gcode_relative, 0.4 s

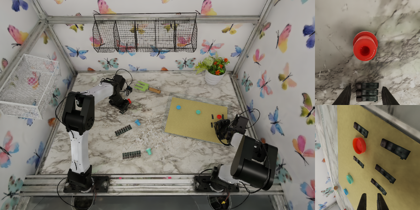R 297 -357 42, 71 16 -69, -67 -13 -73, 14. L 422 182 23, 13 -8 -99, -52 -85 0, 44. Camera -142 -29 878, 57 0 -82, 0 -100 0

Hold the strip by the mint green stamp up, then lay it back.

T1 G91 G1 X13.3 Y20.9 Z72.0 A-12.6 B-5.9 C13.0 S22.3
T2 G91 G1 X-56.9 Y-10.5 Z55.9 A-0.1 B0.0 C-10.2 S44.8
